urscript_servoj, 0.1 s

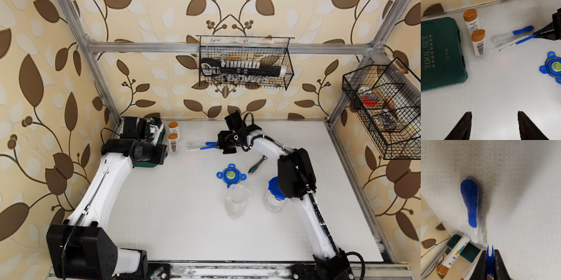R joints 28 146 126 -36 -15 107, 520 36 54, 34 50 -80, -87 -16 -47, 8. L joints -4 78 72 -50 8 8, 351 258 229, 56 -19 -81, -27 -96 3, 54. Camera -134 67 885, 64 1 -77, 1 -100 0
servoj([0.4958, 2.5528, 2.1916, -0.6310, -0.2697, 1.8612]) # right
rq_move(233) # right
servoj([-0.0652, 1.3638, 1.2626, -0.8672, 0.1322, 0.1443]) # left
rq_move(109) # left

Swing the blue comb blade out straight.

servoj([0.4937, 2.5785, 2.1825, -0.6704, -0.2918, 1.8408]) # right
rq_move(255) # right
servoj([-0.0537, 1.3751, 1.3326, -0.9764, 0.1565, 0.2703]) # left
